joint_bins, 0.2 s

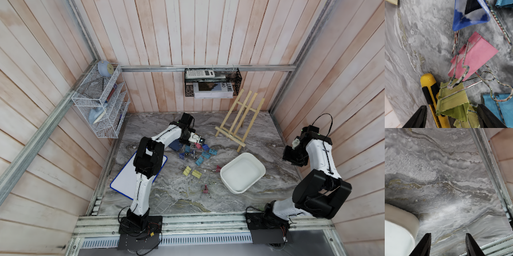R joints -30 85 71 -67 0 0, 249 -450 138, 13 -7 -99, -50 -86 0, 44. L joints -26 126 100 -38 7 89, 466 57 50, 33 -30 -90, -82 38 -43, 58. Camera -121 65 884, 63 -2 -78, -3 -100 0

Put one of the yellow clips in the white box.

128 128 128 128 128 128 122 128 128 128 128 128 128 154
